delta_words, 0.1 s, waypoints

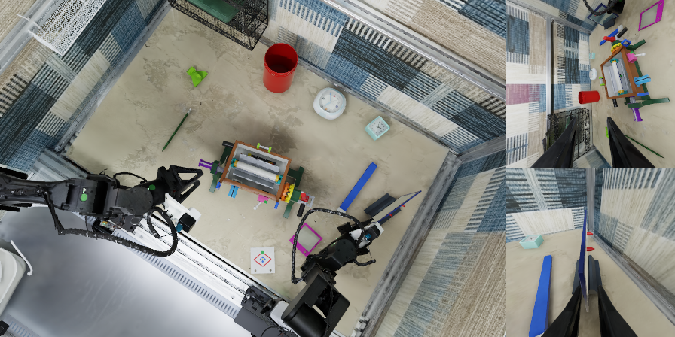R 362 1106 32, 81 27 53, 55 0 -84, 24. L -137 866 136, 80 46 38, -30 86 -41, 40. Camera 1189, 0 98 18, 100 0 0

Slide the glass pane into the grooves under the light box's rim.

R right 3 away 7 ccw 1 close 1 L up 1 near 1 tipaway 0 close 1
